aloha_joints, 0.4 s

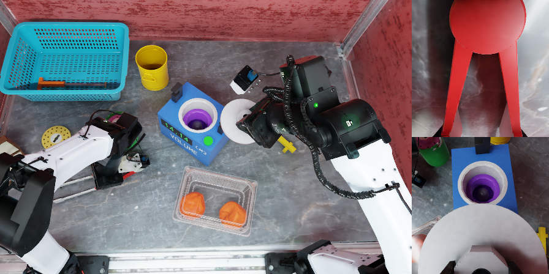R joints 24 81 92 -66 -15 -19, 296 -124 289, 40 45 -80, 75 -66 0, 36. L joints -25 104 61 -61 -14 44, 238 239 21, -12 33 -94, -95 -32 1, 43. Camera 13 2 851, 39 -6 -92, -2 -100 6
[-0.436, 1.807, 1.057, -1.060, -0.243, 0.772, 0.48, 0.416, 1.416, 1.601, -1.144, -0.268, -0.332, 0.40]

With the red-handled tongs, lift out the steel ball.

[-0.438, 1.745, 1.131, -1.215, -0.247, 0.769, 0.46, 0.416, 1.416, 1.601, -1.144, -0.268, -0.332, 0.29]
